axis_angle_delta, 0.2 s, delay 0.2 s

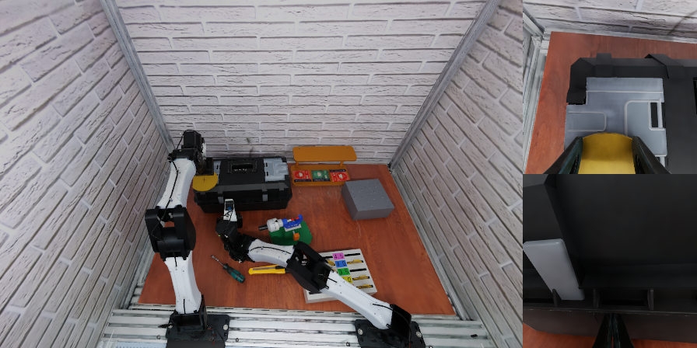R 428 254 61, 97 20 -16, 18 -98 -11, 0. L 528 351 201, 54 5 -84, 8 -100 0, 44. Camera -91 82 894, 65 3 -76, 3 -100 -2

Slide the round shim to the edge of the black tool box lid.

right rotation: 0.85 -0.49 0.18 0.1
left position: -2.7 -0.1 -1.1; rotation: -0.09 1.00 0.00 5.6; gripper: 4.5
